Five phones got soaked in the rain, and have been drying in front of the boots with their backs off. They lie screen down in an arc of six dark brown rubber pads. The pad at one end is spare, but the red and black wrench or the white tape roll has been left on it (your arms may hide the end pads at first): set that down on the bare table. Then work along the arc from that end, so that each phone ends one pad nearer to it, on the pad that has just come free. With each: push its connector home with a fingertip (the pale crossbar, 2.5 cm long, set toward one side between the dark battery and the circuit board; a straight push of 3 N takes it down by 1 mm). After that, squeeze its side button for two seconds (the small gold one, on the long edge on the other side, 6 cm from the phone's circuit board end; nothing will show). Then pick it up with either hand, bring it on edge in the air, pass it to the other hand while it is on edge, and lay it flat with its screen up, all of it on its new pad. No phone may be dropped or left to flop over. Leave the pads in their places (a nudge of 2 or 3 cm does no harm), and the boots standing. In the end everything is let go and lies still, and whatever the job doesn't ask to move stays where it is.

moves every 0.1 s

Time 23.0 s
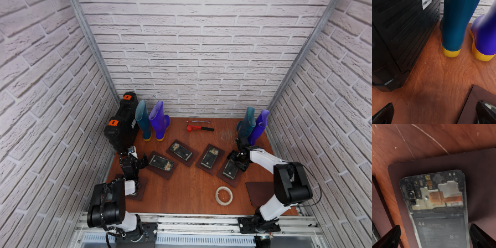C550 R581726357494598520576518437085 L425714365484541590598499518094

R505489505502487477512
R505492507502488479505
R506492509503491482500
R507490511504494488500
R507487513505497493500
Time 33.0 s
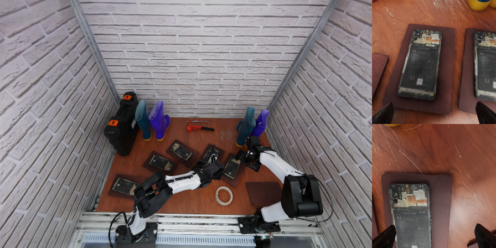C550 R597716354503597525584512446092 L543715349530569566592497461094

R512486499506492515500 L528508490496504505500
R511486505506490516500 L529509490495505505500
R518484508508491519500 L539508490495506505500
R513484509507492515500 L530508490495505504500
R508482515508491515500 L525509489495504505500
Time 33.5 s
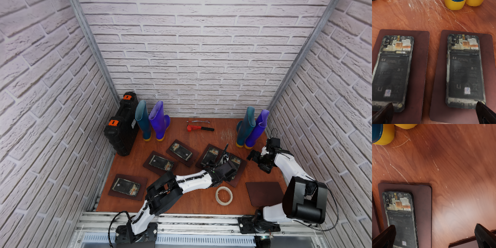C550 R608714353488595529581526448092 L557715347533571562589498455094

R504482519508490514500 L520509490495504505500
R507483520508491514500 L521509492496504505500
R508483517507493512500 L518509490496504505500
R503484515507493511500 L514509490496503505500
R499485513506494510500 L511509492497503504500
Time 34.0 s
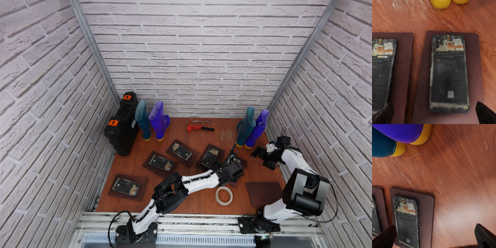C550 R614712357477592533581537454092 L565715346534573559587498451094

R498486512506495509500 L508509493497502504500
R498487511505495509500 L507509494497502504500
R499487511505496508500 L508508494497502504500
R500487512505496508500 L508507494498502503500
R500486511505496507500 L508507493498502503500
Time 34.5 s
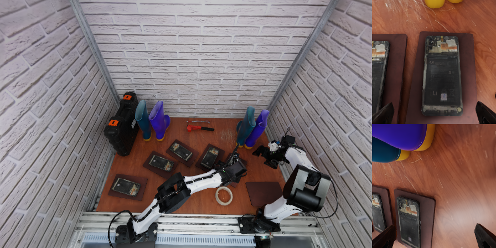C550 R617711360470589534579543457092 L568716345535574557586498450094

R497487510505497506500 L505508493498502503500
R495488508504497506500 L503508495498501503500
R493489507504497505500 L501508495498501503500
R493489507503498505500 L501507496498501503500
R494489508504498504500 L501507496498501503500
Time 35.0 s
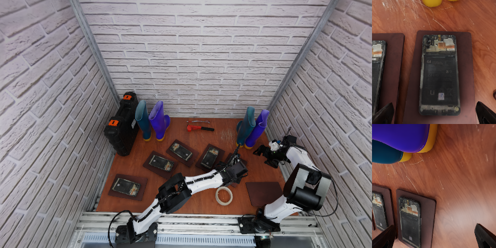C550 R617711360468588535579545458092 L569716345535575556586498449094

R494489508504498504500 L501507496
R495491507503498504500 L500507496
R496495504502499503500 L499505497
R497498502 L500502499
hold
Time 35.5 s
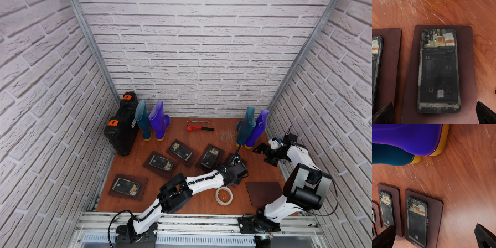C550 R616708362465586538578549461092 L569718344533577555586500448094

hold
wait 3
L502503502
L504506505
L509514510501501498500
L512519514
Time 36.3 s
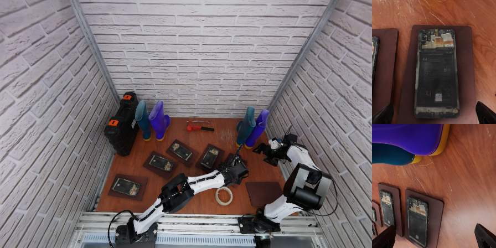C550 R616708362464586538578550461092 L571721344533577554586500448094

L512517514
L511514513501501497500
L508509512502501497500
L506506513502500496500
L505506512502500497500
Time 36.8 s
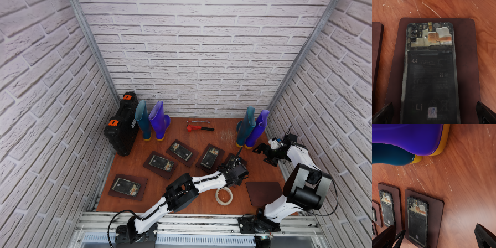C550 R616708362464586538578550461092 L574728346534577553585499447094

L504505511502500497500
L504505511502500498500
L504504511502500498500
L504505511502500498500
L502504510
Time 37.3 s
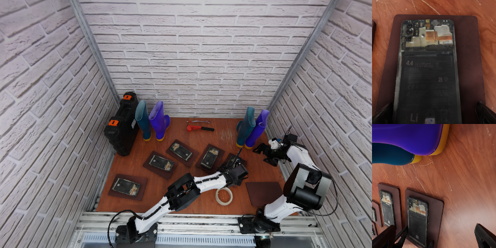C550 R616708362464586537578550461092 L576732347535577553585498447094

L501501510
L501501510
L501501509
L501501510
L501501510
L501501509
L500501508
L499501506
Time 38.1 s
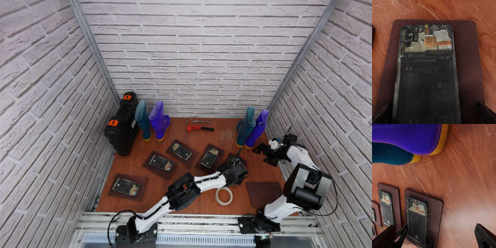C550 R616708362464586537578549461092 L577732348537575554584497446094

L498501504
L497502502
L497502501
L496502500
L497502500
L497502500
L497502500
L497502500
L497502500
L497502500
L497502500
L497502500500500501466
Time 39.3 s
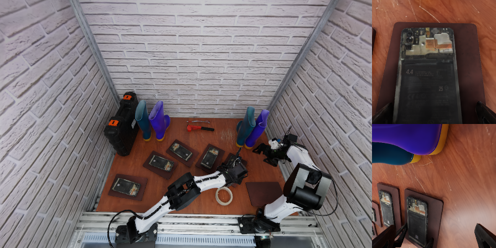C550 R616708362464586537578549461092 L577731349537575555584497446094

L497502500500500501466
L501501496499501500482
L504498490499502499488
L504498491499502499488
L504498491499502499488
L504491491
L504483491
L500469491496501493490
L496456492493500488490
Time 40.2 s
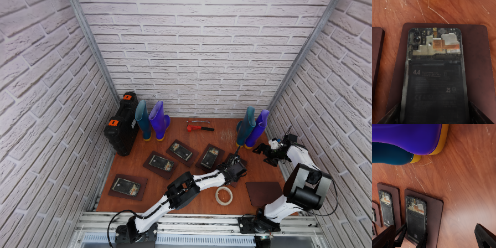C550 R616708362464586537578549461092 L574731351536576555586497448073

L491448493490499481490
L488441494489497476490
L492436496489496470490
L500432497491496466490
R495497499502500502500 L507429497492497462490
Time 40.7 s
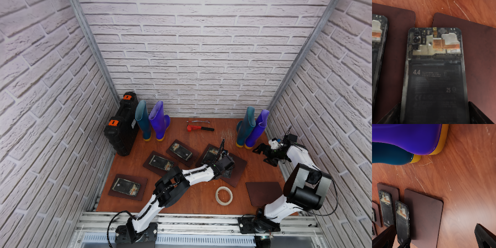C550 R616708362464586537578549461092 L562727351543579544588475459073

R489495499503501504500 L510427497493498461490
R475488498508502509500 L511426497494498461490
R465479501513503513500 L510426498494499461490
R469478504513502512500 L514431497498500467490
R466475508515501514500 L513432496498501467490
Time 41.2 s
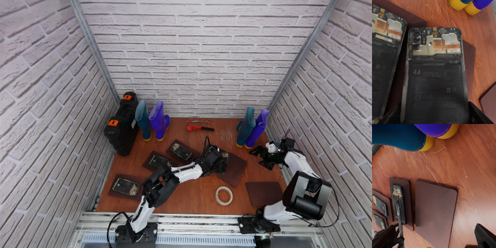C550 R608707358458581541572557460092 L557720352559571539581449472073

R464475509516501517500 L512431495498502467490
R466478506514500515500 L511435494499503470490
R464474507514499517500 L508431497499502469490
R462471508516498519500 L506428497499502466490
R468475507514498517500 L508431494500503470490
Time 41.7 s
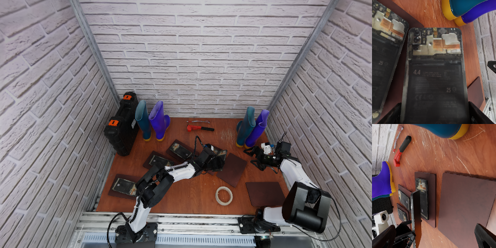C550 R596702357446566551559574467092 L554716353571561536569430482073

R465473506514497519500 L506429495500504468490
R463470507515496520500 L505426495500505467490
R468473506513496517500 L506430493501505470490
R466470505513495518500 L503428494501505469490
R465467507514494519500 L501424493500506466490
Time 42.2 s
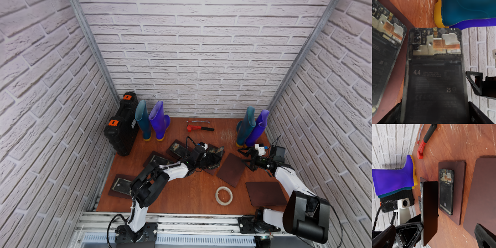C550 R583698356432548555542587475092 L550711355581548534553415494073

R461467504514493520500 L496422491499507463490
R472471504512494515500 L500427492502507469490
R475468505513494514500 L500424491502507468490
R484472507512496510500 L506428487506508474490
R478473503512494511500 L500429485504509472490
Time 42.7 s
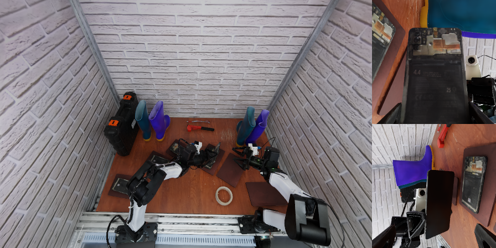C550 R572694356422530554525595483092 L546704357590530531530405505073

R475473502511493512500 L494427488503508471490
R471472501511492513500 L493429488504508473490
R473474501510492513500 L496432488506508476490
R479476502510494511500 L502437484509508480490
R483477502510495509500 L505444482510508484490
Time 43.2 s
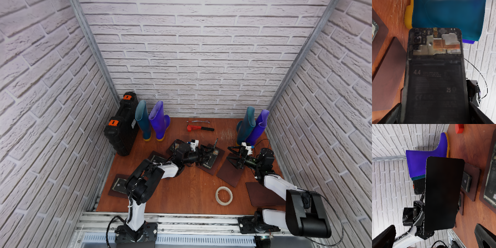C550 R562689355414515549511599489092 L542696359594514530511401513073

R485477501510495507500 L505451482510507487490
R487479500509496506500 L505455483510507489490
R488482500508496505500 L504456483511506490490
R489486499507496505500 L504458484511506491490
R492489500506497504500 L504460486511505492490
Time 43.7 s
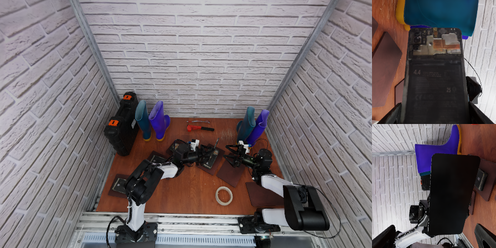C550 R558686356412507546504600493092 L542692357596509527506401511073

R492489500506497503500 L503465490510503493490
R491488499507497503500 L502477494507502495490
R492488499507497503500 L502491496503501497490
R494491500506498502500 L503501498
R497492500505499501500 L502505499
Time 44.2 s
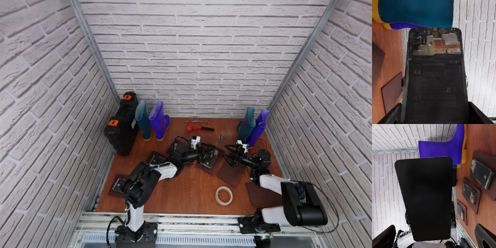C550 R556684355411503545501600495092 L543683355597500525500400502073

R497493500505499501500 L501506501
R498494500505499500500 L500506502
R498494500505499500500 L500506502
R498495500504499500500 L500506502
R498497500503499500500 L500506502
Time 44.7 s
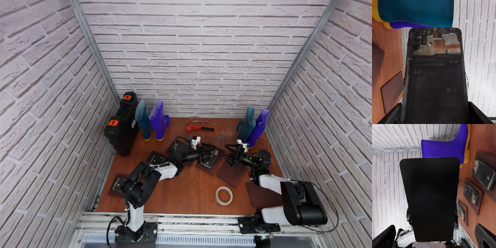C550 R556683355410502544501600498093 L543683355597500525500400502073

R499498500 L500506502
L500505502
L500505502
L500505502
L500505501
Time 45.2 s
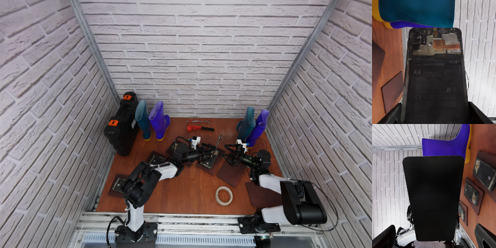C550 R555683355410501543501600499093 L543683355597501525500400503073

L500503501
hold
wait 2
R498500502
R495500503
R488501505
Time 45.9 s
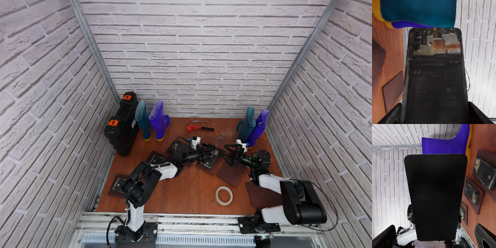C550 R555683355410501543501600499093 L543684355597501525500400503073

R483501507
R485500510502502500500
R489497512503503500500
R492495513504504500500
R492494512504504500500
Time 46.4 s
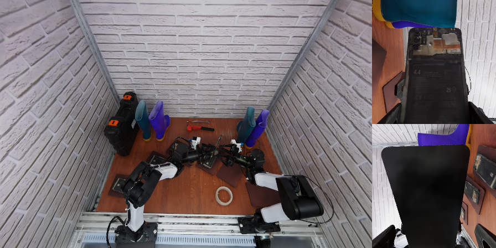C550 R548685356409502541501600497093 L543684355597501525500400504073

R493494511503503500500
R493495510503503500500
R493495510503503500500
R494496509503503500500
R497496508503503500500
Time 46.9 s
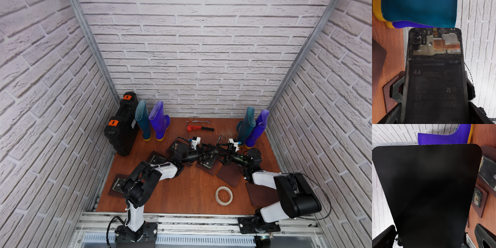C550 R545685357409502541501600497093 L543684355597501525501400504073

R500495508503503500500
R501495507503502500500
R500495506503502500500
R500496504
R500498502
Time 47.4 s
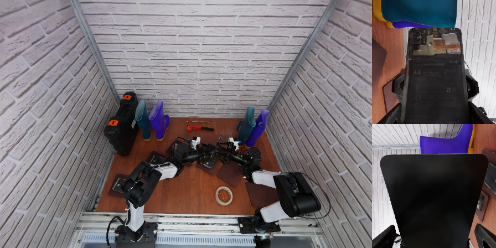C550 R545684359410501543501600499093 L543684355597501525501400504073

hold
hold
hold
hold
R500500500500500500467
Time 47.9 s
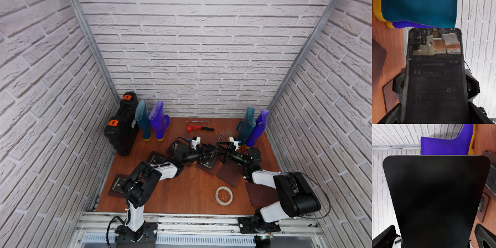C550 R545684359410501544501600500085 L543684355597501525501400504073

R500500500500500500467
R500500500500500500482
R500500500500500500487
R500499500500500500487
R500500500500500500487
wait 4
L500500500500500500522
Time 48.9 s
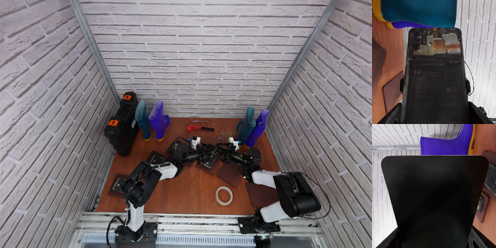C550 R545684359410501544501600500073 L543684355597501525500400504073

L500500500500500500522
L500500500500500500516
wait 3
L494500499
L487500497
L474501493
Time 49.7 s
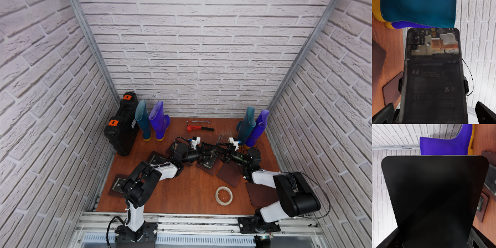C550 R545684359410501544501600499073 L542684355597501525500400504093

L461501489
L464498488
R503500498499501499490 L472494488
R507502496497503498490 L480495486502504500500
R516506491493507496490 L487499487500504500500
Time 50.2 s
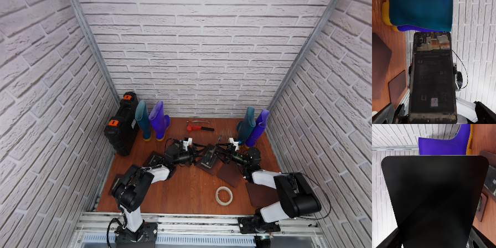C550 R545684359410503544502600498073 L531683353596501527500400504093

R524510486490511494490 L491501489500503500500
R530518482486513492490 L495501491
R533525482482515490490 L496502491
R533531482479515490490 L497502492
R533536481478515489490 L497502492
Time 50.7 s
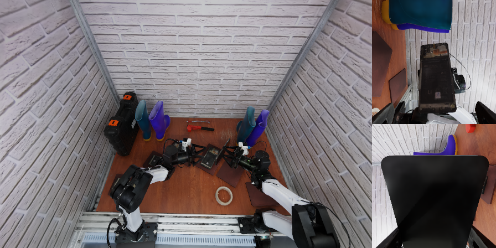C550 R555683353420515558509599488073 L530684352597501526500400503093

R534539479476515489490 L497501494
R534541477475515489490 L498499497
R535541475474515489490 L498498499
R536539474474515489490
R537536474474515489490
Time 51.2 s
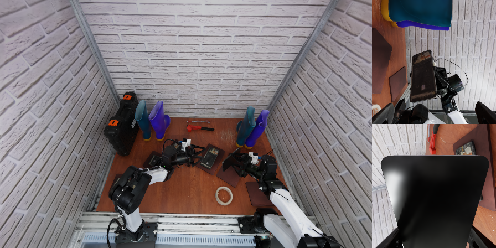C550 R569693346437540566517591461073 L529683351597501525500400503093

R537529474476514488490
R536525473477513488490
R535524472477513489490
R535526470476512489490
R535526469475512489490
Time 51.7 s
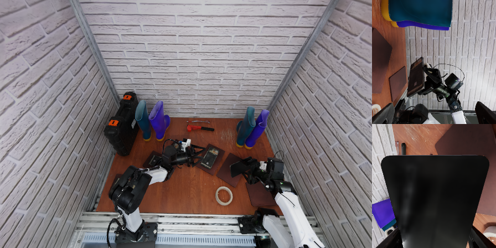C550 R583700339458565563521575437073 L529683351597501524500400503093

R534524468475512490490
R534524468475511490490
R534525467474511491490
R534525466474510491490
R533524466474510491490
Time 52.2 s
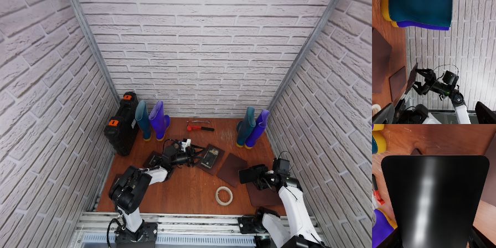C550 R598708331477585547518551416073 L529683351597501524500400503093

R533523466474509491490
R533523465473509492490
R534523465473509492490
R532522465474508493490
R529520467476507494490
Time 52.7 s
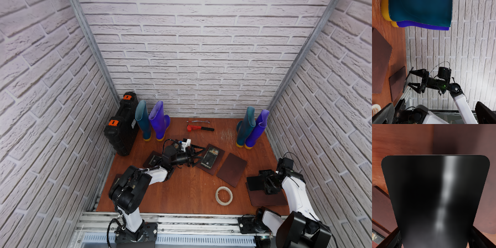C550 R610716323491596525512526404073 L529683351597501524500400503093

R523516470479506496490
R516516475483504497490
R510515479487503499490
R506515482490503500490
R503515483491503501490
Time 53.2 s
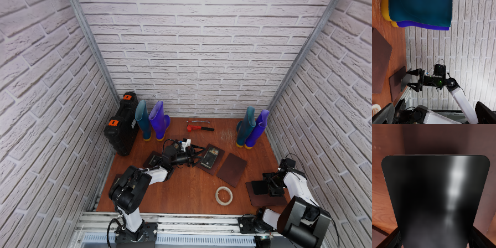C550 R619721319499599510508510401073 L529683351597501525500400503093

R501515482491503501490
R498515480490503502490
R497515479490503502490
R497515479490503503490
R497516478490503503490
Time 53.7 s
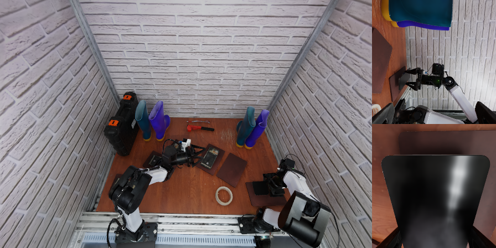C550 R621724319501600508507508401073 L529683351597501525500400503093

R496513479491503503490
R494510480492502503490
R493507481492502504490
R492507480492502504490
R491507480492502504490
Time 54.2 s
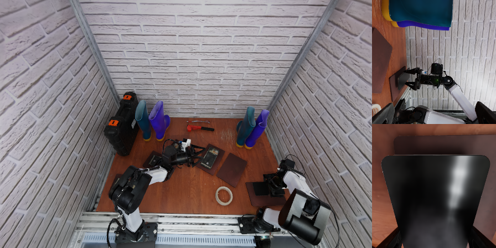C550 R622726319502600507507506400073 L529683351597501525500400503093

R491507480492502504490
R492506482493502504490
R493504486494502503490
R496502491496501502490
R497501495
